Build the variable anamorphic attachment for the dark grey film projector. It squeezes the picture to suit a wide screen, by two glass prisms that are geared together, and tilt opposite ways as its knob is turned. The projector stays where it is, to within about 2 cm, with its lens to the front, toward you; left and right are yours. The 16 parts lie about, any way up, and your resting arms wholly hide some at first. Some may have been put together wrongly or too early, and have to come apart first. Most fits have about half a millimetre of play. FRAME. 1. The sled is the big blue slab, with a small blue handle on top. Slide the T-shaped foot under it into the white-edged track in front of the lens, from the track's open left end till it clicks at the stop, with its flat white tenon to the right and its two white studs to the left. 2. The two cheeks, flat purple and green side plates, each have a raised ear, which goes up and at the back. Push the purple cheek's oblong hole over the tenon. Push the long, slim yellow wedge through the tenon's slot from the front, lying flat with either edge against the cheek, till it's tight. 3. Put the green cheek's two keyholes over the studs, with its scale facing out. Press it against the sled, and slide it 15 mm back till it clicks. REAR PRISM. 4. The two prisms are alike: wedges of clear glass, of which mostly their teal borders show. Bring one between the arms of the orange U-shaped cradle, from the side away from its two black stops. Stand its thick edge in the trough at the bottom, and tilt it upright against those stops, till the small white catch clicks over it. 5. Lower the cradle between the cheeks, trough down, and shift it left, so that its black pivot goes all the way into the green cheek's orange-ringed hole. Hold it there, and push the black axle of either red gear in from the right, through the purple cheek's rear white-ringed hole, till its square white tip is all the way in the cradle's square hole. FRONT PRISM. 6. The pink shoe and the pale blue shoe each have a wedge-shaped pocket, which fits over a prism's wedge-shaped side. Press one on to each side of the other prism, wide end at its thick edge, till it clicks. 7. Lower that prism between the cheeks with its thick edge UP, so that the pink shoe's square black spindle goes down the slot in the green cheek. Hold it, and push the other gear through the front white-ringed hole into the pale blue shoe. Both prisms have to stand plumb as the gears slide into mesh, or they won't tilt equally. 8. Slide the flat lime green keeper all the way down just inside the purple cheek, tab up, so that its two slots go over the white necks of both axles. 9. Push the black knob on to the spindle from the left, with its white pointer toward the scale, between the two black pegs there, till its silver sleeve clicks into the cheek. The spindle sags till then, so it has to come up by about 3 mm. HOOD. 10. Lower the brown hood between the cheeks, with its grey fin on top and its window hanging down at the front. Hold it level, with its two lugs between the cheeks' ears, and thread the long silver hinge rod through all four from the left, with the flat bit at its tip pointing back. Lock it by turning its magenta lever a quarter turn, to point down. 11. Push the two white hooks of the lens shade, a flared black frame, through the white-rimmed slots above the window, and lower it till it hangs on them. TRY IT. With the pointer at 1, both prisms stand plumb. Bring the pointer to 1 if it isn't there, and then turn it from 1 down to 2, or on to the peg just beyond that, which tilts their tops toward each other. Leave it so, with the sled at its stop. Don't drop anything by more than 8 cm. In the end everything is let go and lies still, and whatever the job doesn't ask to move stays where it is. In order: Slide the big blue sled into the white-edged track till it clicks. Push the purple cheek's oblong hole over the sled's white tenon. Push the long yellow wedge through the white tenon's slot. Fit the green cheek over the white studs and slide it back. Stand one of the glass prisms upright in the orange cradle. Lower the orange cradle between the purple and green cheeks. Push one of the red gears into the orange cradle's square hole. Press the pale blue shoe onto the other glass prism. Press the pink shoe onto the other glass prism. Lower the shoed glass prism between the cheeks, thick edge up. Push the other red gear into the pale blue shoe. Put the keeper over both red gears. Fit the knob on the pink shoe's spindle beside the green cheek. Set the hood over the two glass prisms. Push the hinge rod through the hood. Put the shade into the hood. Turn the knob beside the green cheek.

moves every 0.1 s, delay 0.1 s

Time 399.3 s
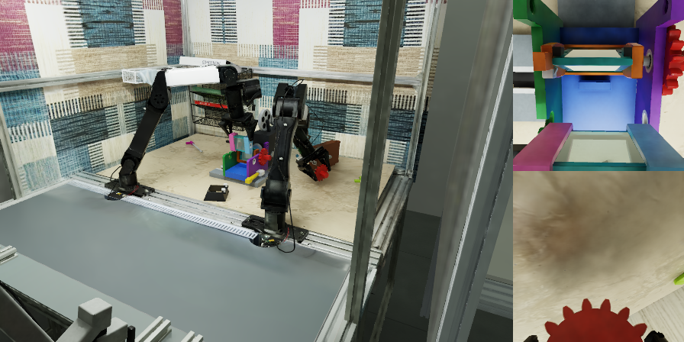C522 R567634570556579475578461550068 L488601581513597523587500451087

R501502498
R502505498499500501490
R502505498
R502508498
R502510498
R503511499
R503512500
R503509501
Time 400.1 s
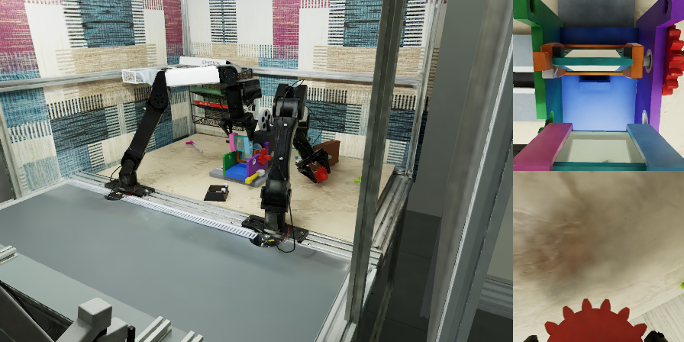C522 R566636570555579474578463551068 L488601581513597523587500451087

R503506500
R503504501
R503503500
R503503500
R503502500
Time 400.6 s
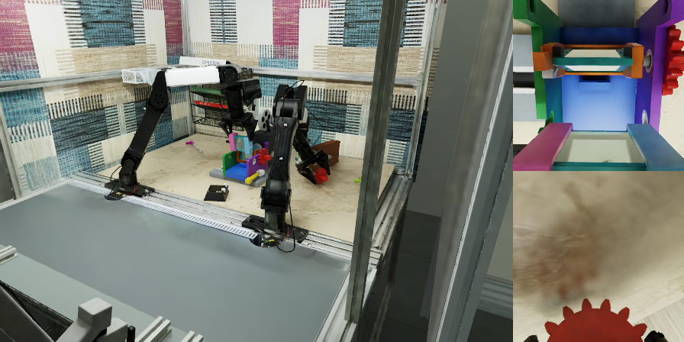C522 R566638570555580474578463550068 L488601581513597523587500451087

R503502500
R502501501
hold
hold
R501501500500500500516
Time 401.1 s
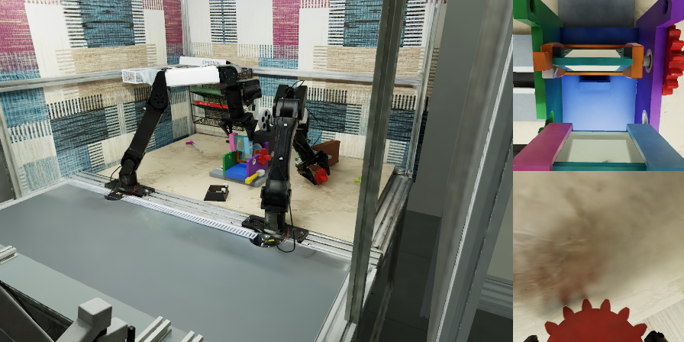C522 R566638570555580475578462551068 L488601581513597523587500451087

R501501500500500500516
R501501500500501500513
hold
hold
hold
